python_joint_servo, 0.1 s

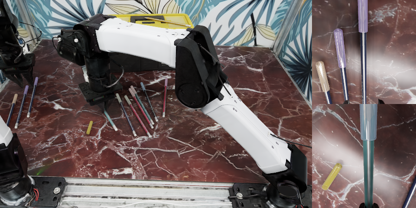R joints 63 147 142 -82 1 29, 232 144 66, 2 5 -100, 56 -83 -3, 6. L joints 19 110 82 -61 0 4, 337 420 63, -1 -1 -100, 25 -97 0, 25. Camera -214 -4 534, 71 -1 -70, 2 -100 3
right.servo_j([1.094, 2.563, 2.482, -1.423, 0.017, 0.503])
right.gripper.move(0.006)
left.servo_j([0.337, 1.927, 1.436, -1.072, 0.008, 0.070])
left.gripper.move(0.025)

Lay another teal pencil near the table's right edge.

right.servo_j([1.097, 2.580, 2.495, -1.479, 0.017, 0.508])
right.gripper.move(0.000)
left.gripper.move(0.026)
